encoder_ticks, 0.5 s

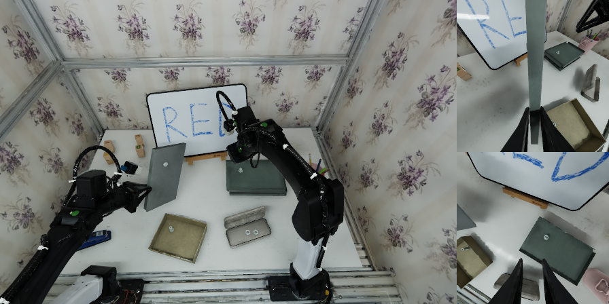R joints 24 104 102 -61 -4 -5, 388 -108 214, 39 27 -88, 52 -85 -3, 26. L joints -6 51 38 -24 29 13, 270 194 194, 65 -55 -52, -59 -80 10, 13. Camera -146 -66 863, 65 -2 -76, -2 -100 0
2319,3236,3205,1354,2004,1989,26,1975,2629,2478,1777,2382,2195,13

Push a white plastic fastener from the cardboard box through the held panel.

2320,3212,3205,1337,2026,1998,26,1971,2621,2494,1826,2393,2975,0
